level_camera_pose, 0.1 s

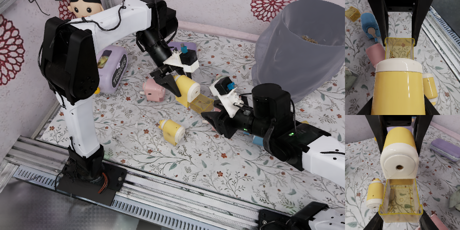R 99 522 340, -66 47 59, 67 0 75, 47. L 21 506 409, 54 68 -50, -67 -1 -74, 48. Camera 695, -2 85 53, 100 2 0
R525631335434547559567500575047 L505626352554568450433499426048

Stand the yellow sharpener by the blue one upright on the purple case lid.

R523630337432542560566500575033 L505627352553569451433499426030
